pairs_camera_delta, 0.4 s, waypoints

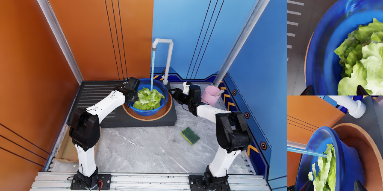R 191 -16 932, -56 -33 76, 58 50 65, 51. L -89 13 908, -5 7 100, 98 -19 6, 56. Camera 860, 0 -65 -76

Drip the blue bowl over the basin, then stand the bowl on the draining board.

R: position x=+0 y=+0 z=+0 rotation rx=+0.2 ry=-0.3 rz=-0.3 grip=+1 | L: position x=-26 y=-12 z=-8 rotation rx=+5.8 ry=+0.4 rz=+0.8 grip=-1
